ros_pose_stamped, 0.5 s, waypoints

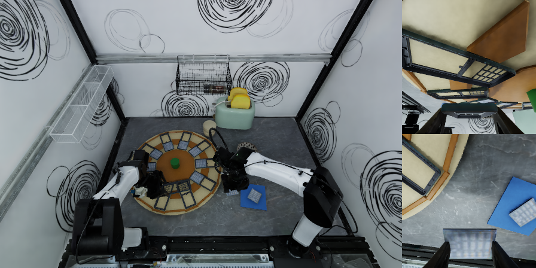R 211 -67 109, 1 1 -100, 18 -98 -1, 51. L 224 232 82, 10 -46 -88, 97 23 -1, 53. Camera -123 66 885, 64 0 -77, 0 -100 0
right_pose: {position: {x: 0.2111, y: -0.0669, z: 0.1086}, orientation: {x: -0.996, y: -0.089, z: -0.004, w: 0.005}}
right_gripper: {position: 0.0510}
left_pose: {position: {x: 0.2241, y: 0.2318, z: 0.0824}, orientation: {x: 0.600, y: 0.762, z: -0.157, w: 0.187}}
left_gripper: {position: 0.0533}

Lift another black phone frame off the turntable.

right_pose: {position: {x: 0.2098, y: -0.0346, z: 0.1113}, orientation: {x: -0.998, y: 0.070, z: 0.005, w: -0.002}}
right_gripper: {position: 0.0460}
left_pose: {position: {x: 0.2285, y: 0.1548, z: 0.0896}, orientation: {x: 0.685, y: 0.686, z: -0.174, w: 0.174}}
left_gripper: {position: 0.0425}
